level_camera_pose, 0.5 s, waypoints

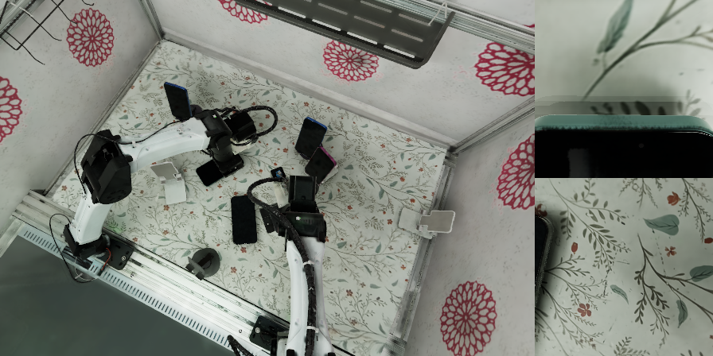R 48 740 148, -13 93 34, 94 0 34, 92. L -133 828 315, -4 100 2, 56 4 -83, 71. Camera 853, 0 95 30, 100 0 0
R512685287487593534594500534092 L467707329496600502556504417071

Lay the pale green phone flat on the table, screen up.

R512685287487593534594500534093 L468710328498600499556500417056
